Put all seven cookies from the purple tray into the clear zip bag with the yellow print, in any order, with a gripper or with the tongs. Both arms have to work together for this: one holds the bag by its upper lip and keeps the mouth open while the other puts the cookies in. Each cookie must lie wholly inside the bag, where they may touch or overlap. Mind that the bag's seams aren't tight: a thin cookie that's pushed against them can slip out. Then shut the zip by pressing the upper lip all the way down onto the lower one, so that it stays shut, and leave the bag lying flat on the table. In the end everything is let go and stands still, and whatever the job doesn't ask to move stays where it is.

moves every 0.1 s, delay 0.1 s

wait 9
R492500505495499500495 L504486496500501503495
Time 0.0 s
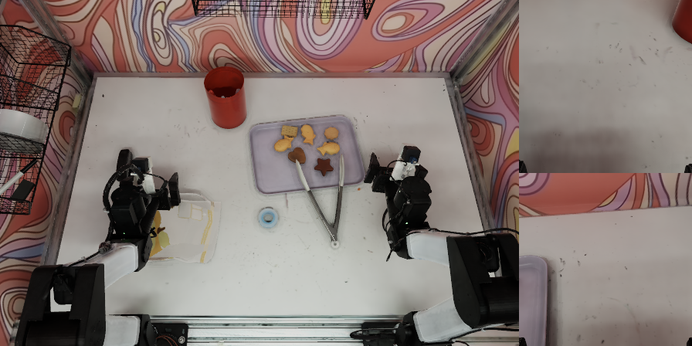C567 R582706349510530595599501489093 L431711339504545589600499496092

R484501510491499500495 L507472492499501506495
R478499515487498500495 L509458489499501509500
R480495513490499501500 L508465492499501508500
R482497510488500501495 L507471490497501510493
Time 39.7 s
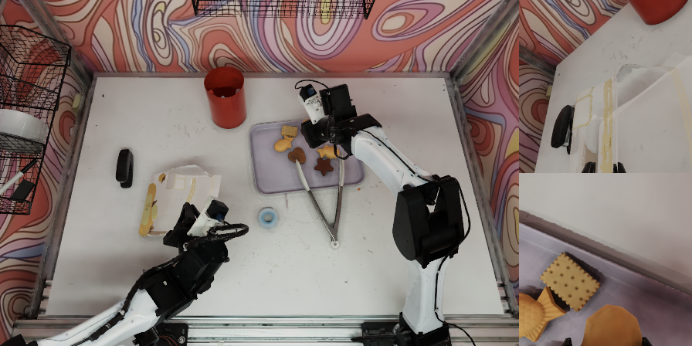C567 R530713372470583548585501552040 L456692312479532592574567493012

R473470470502485503500
R472464469504484504500
R470464465504482504500
R467467461503481504500
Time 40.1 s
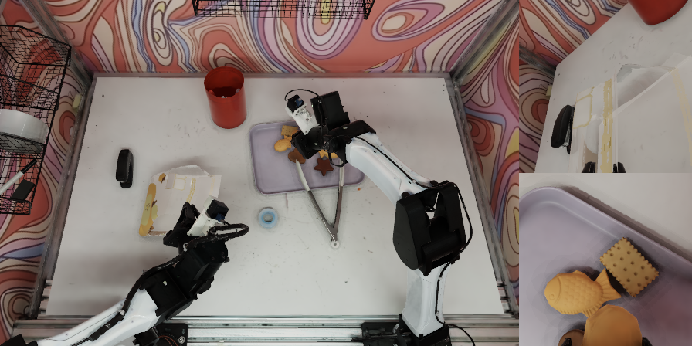C567 R522711364463583542577502564040 L456692312479532592574567493012

R465471459502480505500
R467474460502480504500
R469475460502480504500
R469474460502480504500
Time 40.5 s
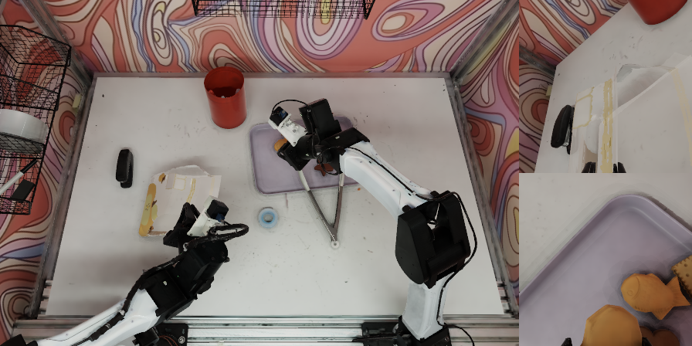C567 R512707353453581534563504577040 L456692312479532592574567493012

R470473460502481505500
R470473459502480505500
R470473457502480505500
R471474458501480504500
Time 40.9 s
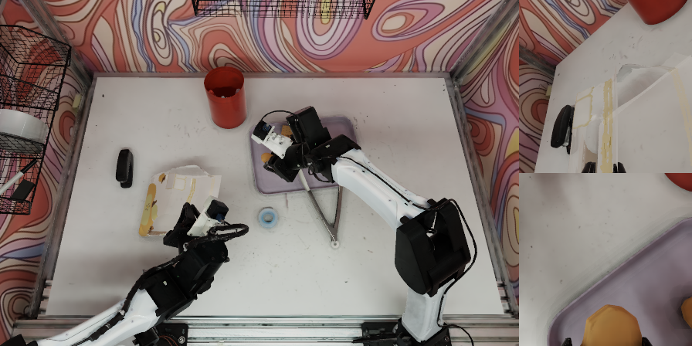C567 R502704343445580525547505588040 L456692312479532592574567493012

R471474457501480504500
R470474457501480505500
R470471459502481505500
R467470462502482506500
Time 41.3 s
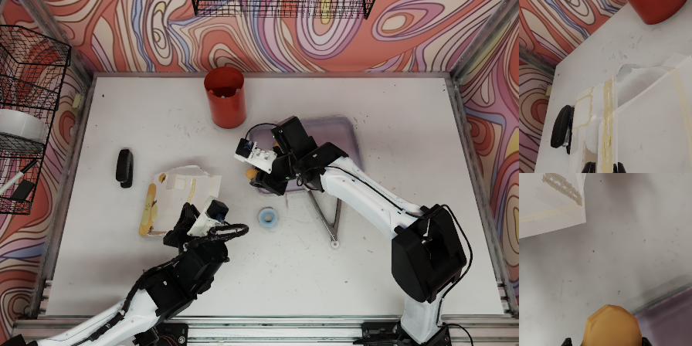C567 R493704331440579513530507595040 L456692312479532592574567493012

R464469465503482506500
R461470467503483507500
R473477477502487505500
R472493486500492503500
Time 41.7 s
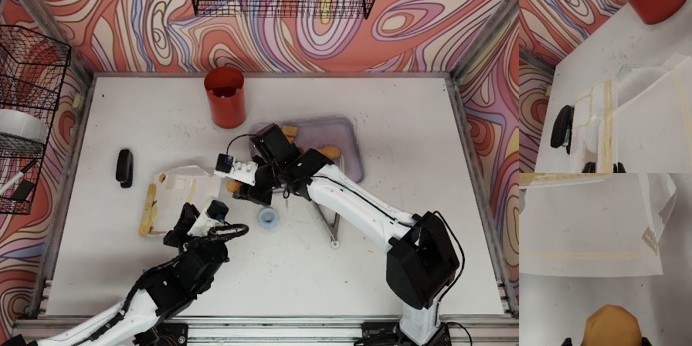C567 R482698322435576504513505599040 L456692312479533592574567493012

R469506495498496501500
R462515499
R470510496
R469508494
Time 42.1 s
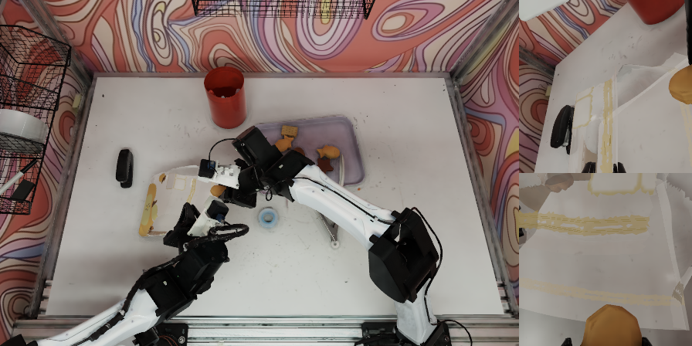C567 R474700321434575501507505600040 L456692312479533592573567493012

R467505496
R465504499502502502500
R473504499
R483501500
